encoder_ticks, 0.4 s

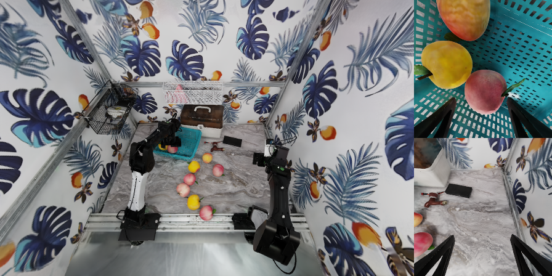R joints -21 57 48 -33 -13 -11, 299 -379 206, 75 -5 -66, -7 -100 -1, 93. L joints -18 133 119 -71 -12 -27, 459 198 73, 11 18 -98, 18 -97 -16, 86. Camera -126 -63 895, 63 1 -78, 0 -100 0
1808,2698,2596,1675,1898,1923,93,1849,3566,3402,1235,1908,1742,86

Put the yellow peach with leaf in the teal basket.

1808,2698,2596,1675,1898,1923,93,1757,3424,3378,1092,1944,1619,87
